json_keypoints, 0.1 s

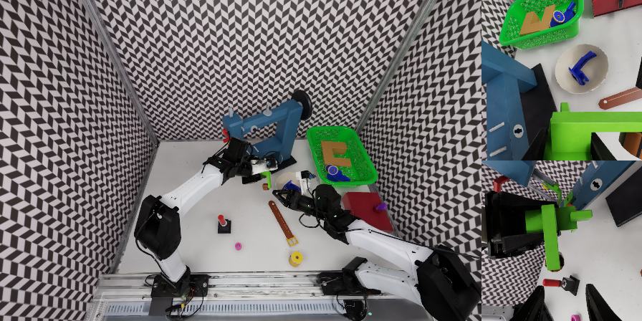R 270 -62 195, 56 78 -28, 30 -50 -81, 46. L 358 -7 216, 33 -69 -65, -92 -7 -39, 36. Camera -120 72 884, 63 1 -78, -1 -100 -2
{"right": {"points": [203.0, -155.4, 228.4, 260.3, -45.1, 221.9, 280.0, -78.3, 168.3]}, "left": {"points": [319.1, 75.3, 294.3, 332.9, -8.9, 205.4, 384.0, -5.0, 227.1]}}

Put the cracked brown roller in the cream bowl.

{"right": {"points": [203.1, -155.0, 236.6, 259.7, -44.2, 236.2, 282.6, -75.6, 183.2]}, "left": {"points": [319.1, 75.3, 294.3, 349.3, -7.6, 212.3, 367.7, -6.2, 220.1]}}
